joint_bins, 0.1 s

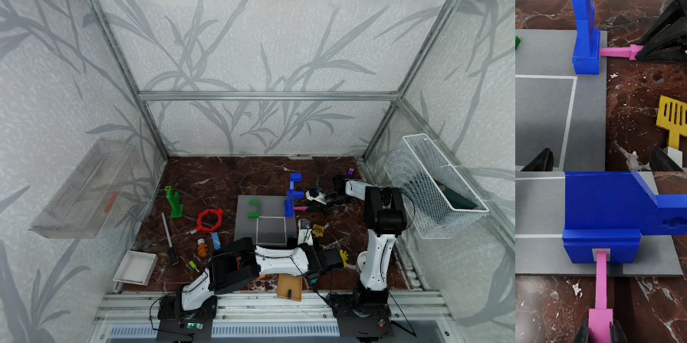R joints -2 125 80 -46 -54 -91, 384 -178 31, 0 81 -59, 100 -3 -3, 16. L joints -78 124 90 -39 -54 -70, 225 -109 84, 83 0 -56, 1 -100 0, 70. Camera -111 61 894, 64 -1 -77, -1 -100 0

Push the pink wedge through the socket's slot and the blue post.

129 128 127 130 128 130 0 128 128 128 128 128 128 193
